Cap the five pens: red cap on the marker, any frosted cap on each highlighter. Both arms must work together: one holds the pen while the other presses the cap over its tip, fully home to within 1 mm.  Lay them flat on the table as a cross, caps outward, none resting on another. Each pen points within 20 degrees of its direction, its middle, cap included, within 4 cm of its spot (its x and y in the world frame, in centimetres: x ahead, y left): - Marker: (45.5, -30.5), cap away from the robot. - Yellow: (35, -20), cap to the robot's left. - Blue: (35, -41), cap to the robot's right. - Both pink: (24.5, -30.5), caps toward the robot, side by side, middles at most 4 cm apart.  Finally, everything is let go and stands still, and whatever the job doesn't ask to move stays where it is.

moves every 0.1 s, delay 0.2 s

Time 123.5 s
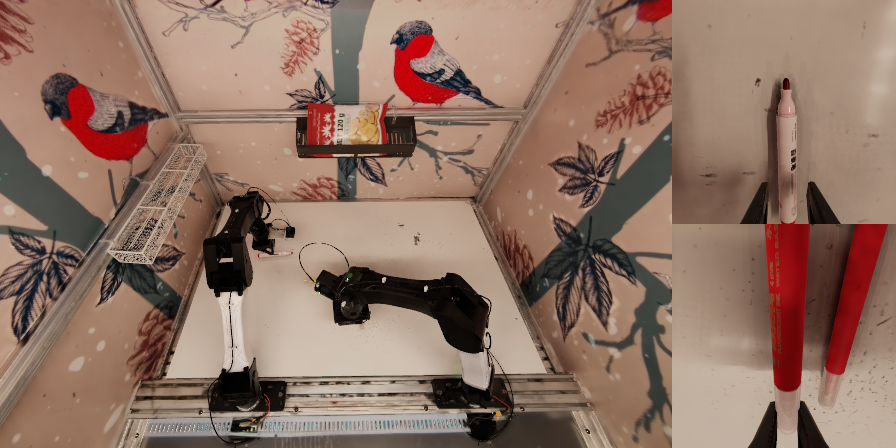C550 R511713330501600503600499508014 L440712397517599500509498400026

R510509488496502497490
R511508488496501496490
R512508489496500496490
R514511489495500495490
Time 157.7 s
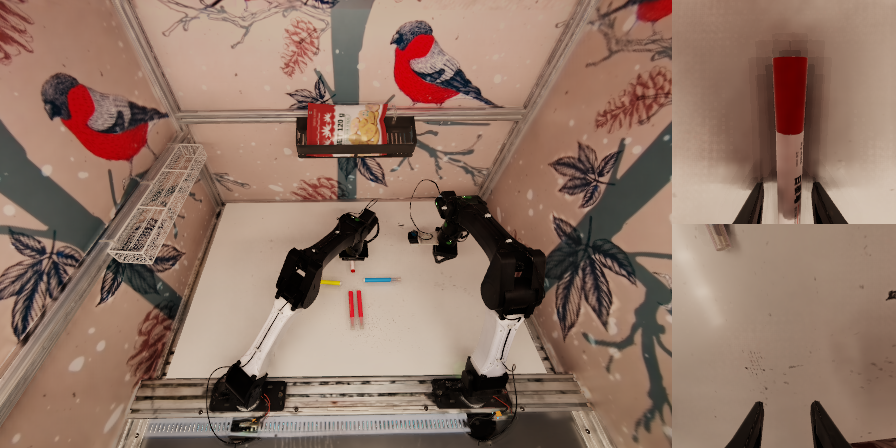C550 R586696377501600499524501597034 L514719392498598519600501502033

R500498500 L496465498499502499500
R500498500 L491458495498503500500
R500498500 L476465488496506501500
L464474484495509501500
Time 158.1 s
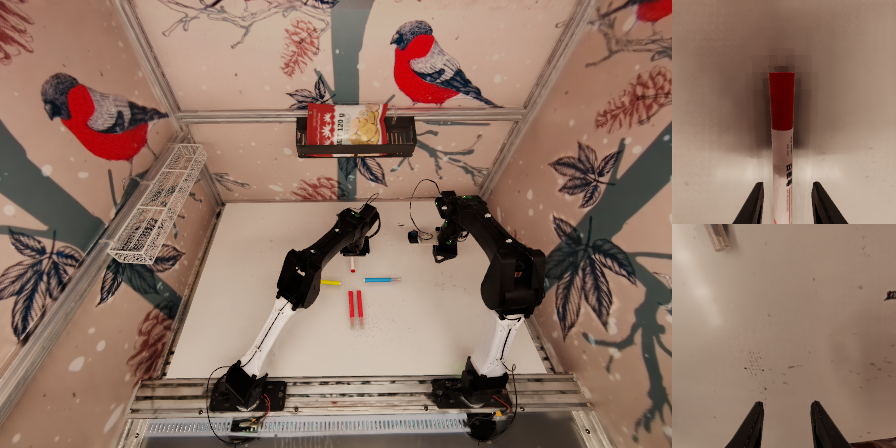C550 R586696377501600499524500597034 L515713393500598521600500502033

L456480482494510501500
L459469490498512496500
L465462496501515493500
L469464494501516493500
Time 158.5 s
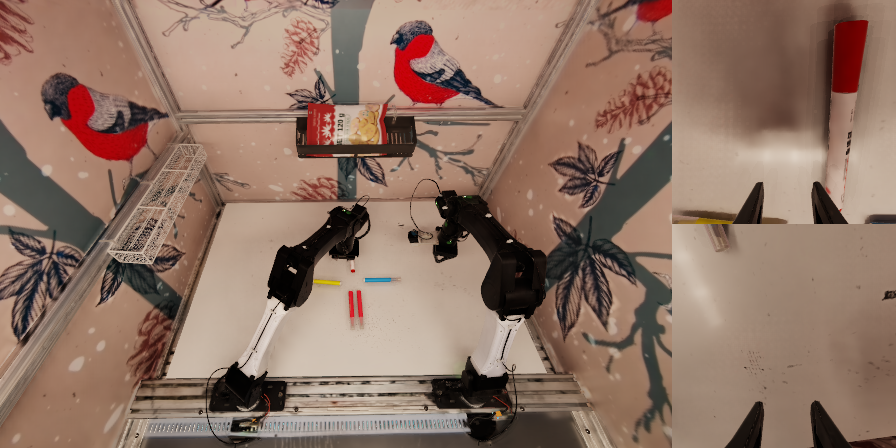C550 R586696377501600500524500597034 L503712387494599510600507497033

L467469492500517494500
L465474490499518495500
L466476489498518496500
L465474489499518496500
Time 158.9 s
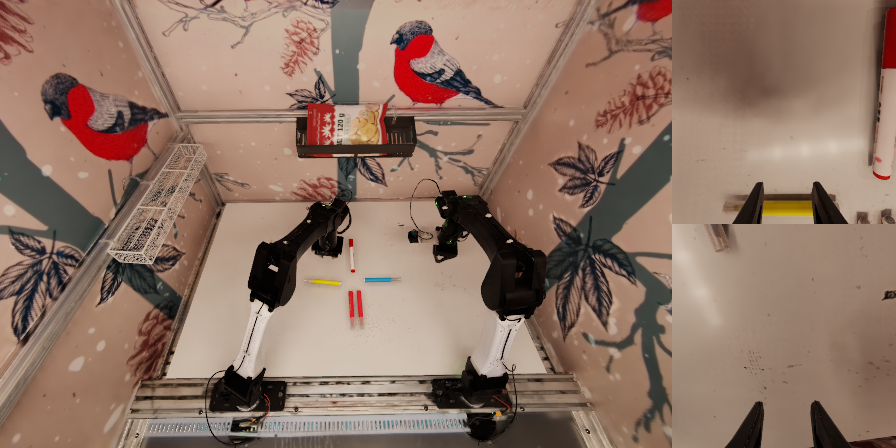C550 R586696377501600500524500597034 L490707386497600508599504486033

L464473487499519496500
L464474485498519497500
L463474485498518497500
L462476483497518498500
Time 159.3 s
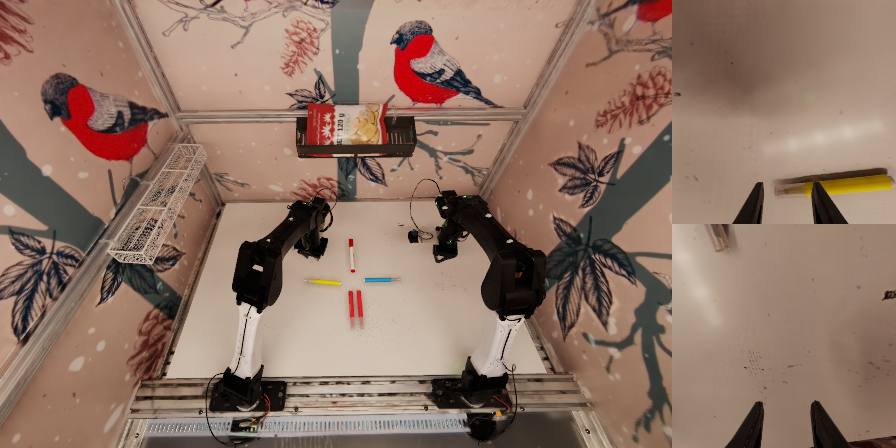C550 R586696377501600500524500597034 L477705384498600504596503473033

L463478481497517498500
L466478481498515498500
L471478482499512497500
L476479483499510497500
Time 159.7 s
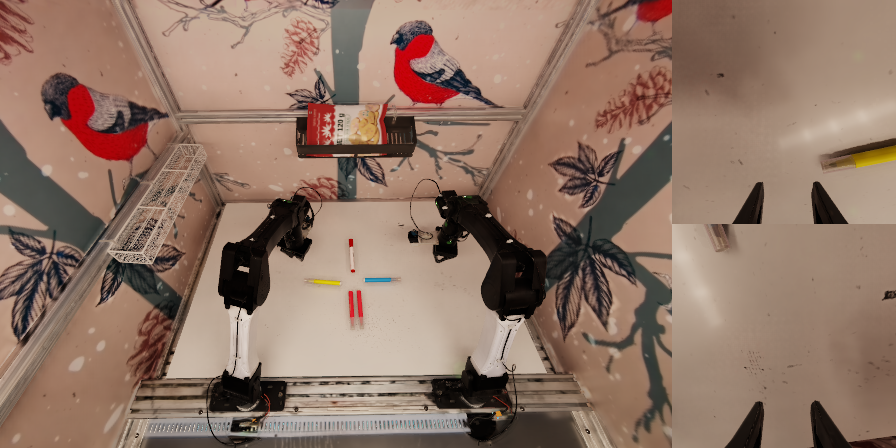C550 R586696377501600500524500597034 L463703382497600500592503461033

L481480485500509497500
L486482486500508497500
L491483487500506497500
L493483488500505497500
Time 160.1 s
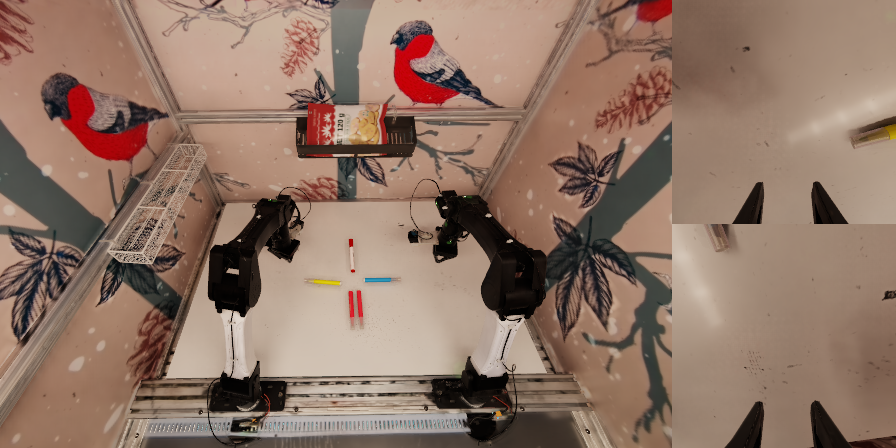C550 R586696377501600500524500597034 L455701380497600499589502455033

L494483489501504497500
L493483488501503497500
L492483488501503497500
L492482489501503497500
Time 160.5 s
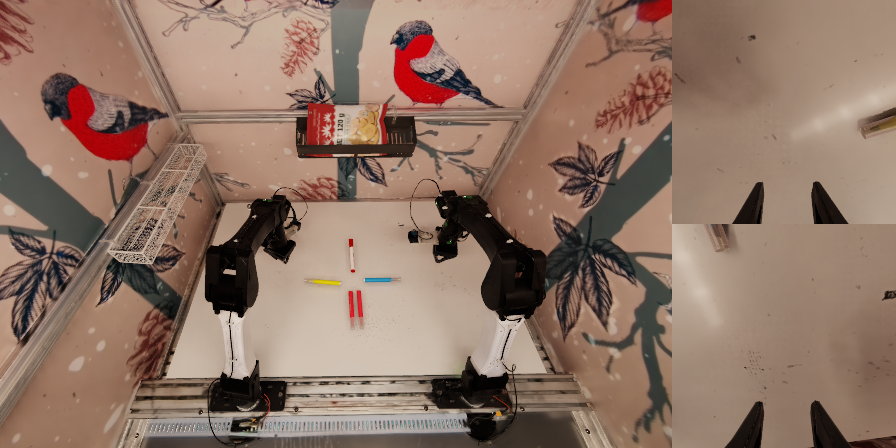C550 R586696377501600500524500597034 L452701379497600497588502453033

L493483489501503497500
L497484489501502497500
L500484490502502497500
L502484490502502497500
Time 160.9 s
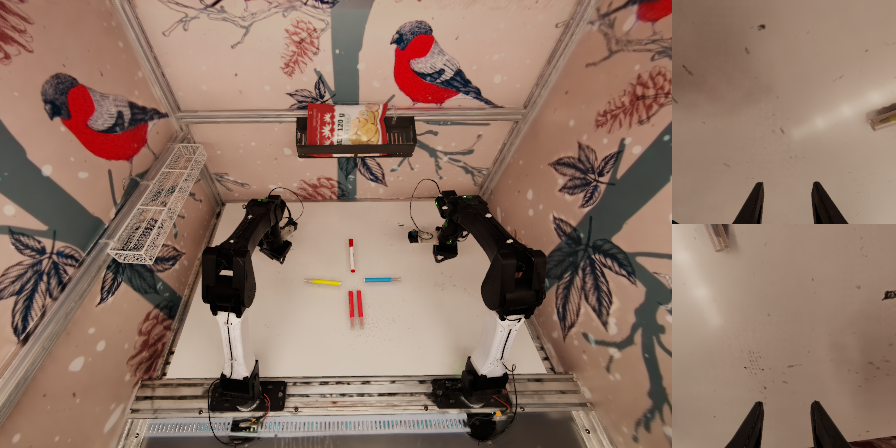C550 R586696377501600500524500597034 L449700378497600497588502452033

L502484491502502497500
L502484492502502497500
L502486493502501497500
L501492495
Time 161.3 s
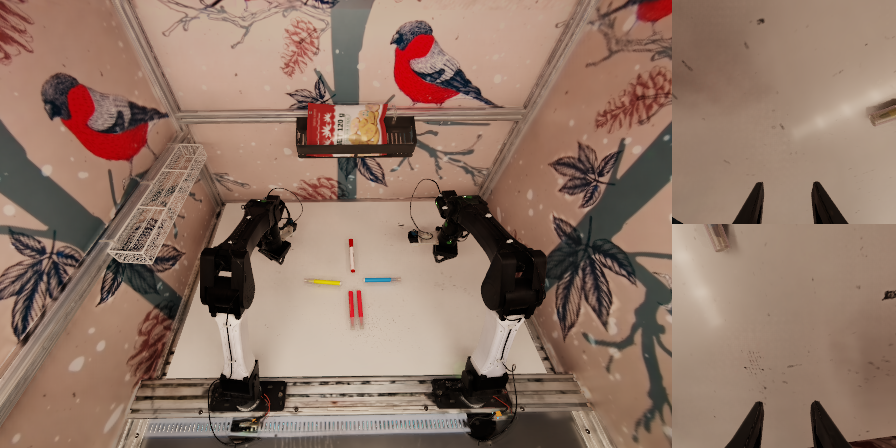C550 R586696377501600500524500597034 L449699377497600498587502451033

L501498496
L501502498
L501503499
L500502500
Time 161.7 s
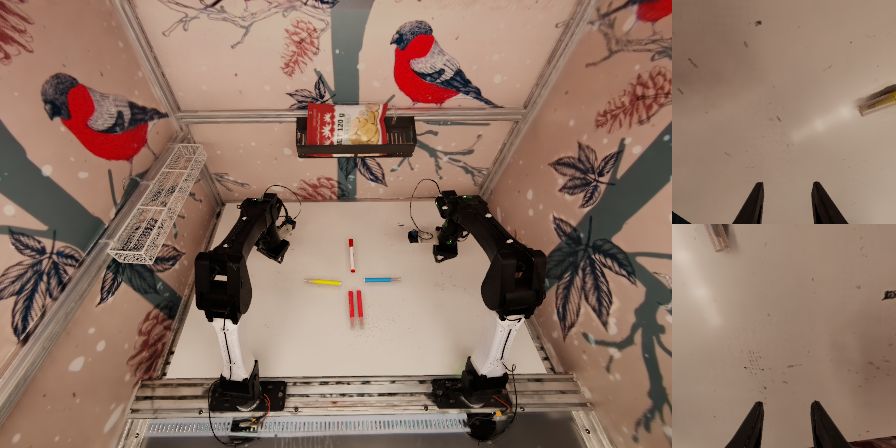C550 R586696377501600500524500597034 L449696376499600500587501451033

L500502501
hold
hold
hold
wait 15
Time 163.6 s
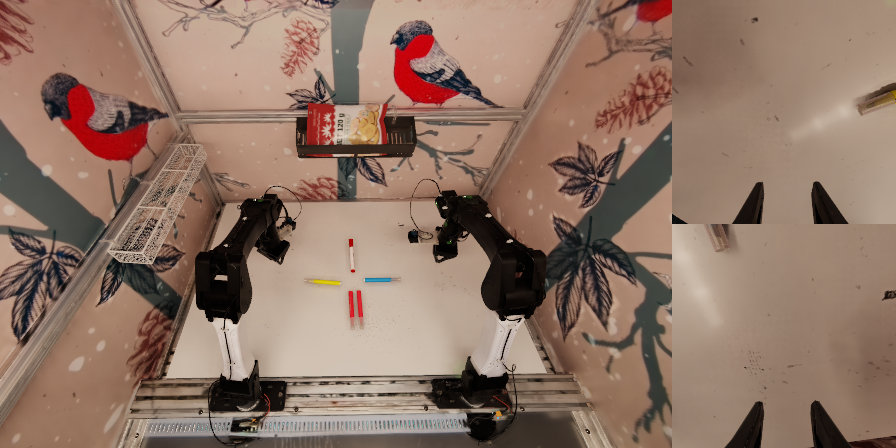C550 R586696377501600500524500597034 L449696375500600499587500451033

done
